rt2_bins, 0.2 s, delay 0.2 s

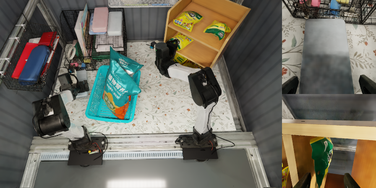R 511 -203 212, 83 -53 -15, 13 -8 99, 47. L 354 390 51, 69 9 -72, 14 -99 1, 89. Camera -186 -5 936, 46 1 -89, -2 -100 -2

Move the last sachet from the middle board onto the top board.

0 128 128 128 128 128 128 123 128 128 128 128 128 128 0
